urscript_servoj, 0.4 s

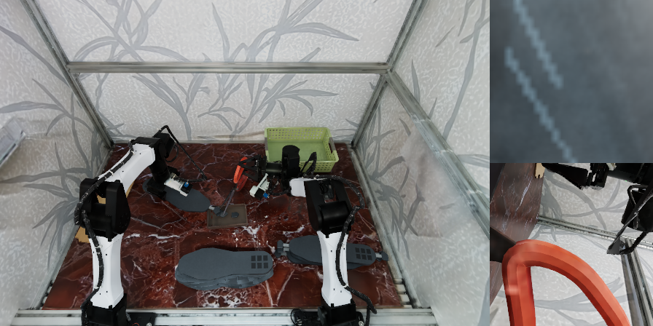R joints 11 131 80 41 -70 -113, 485 -53 137, 16 99 -6, -21 9 97, 56. L joints -10 128 111 -73 -1 102, 428 229 71, 0 0 -100, -93 38 0, 65. Camera -124 -59 888, 64 0 -76, 0 -100 0
servoj([0.1914, 2.2930, 1.3918, 0.7124, -1.2291, -1.9697]) # right
rq_move(102) # right
servoj([-0.1702, 2.2329, 1.9385, -1.2748, -0.0172, 1.7796]) # left
rq_move(78) # left

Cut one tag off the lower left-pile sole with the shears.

servoj([0.1959, 2.2915, 1.3882, 0.7242, -1.2257, -1.9648]) # right
rq_move(213) # right
servoj([-0.2200, 2.2848, 2.0181, -1.3062, -0.0114, 1.7272]) # left
rq_move(189) # left
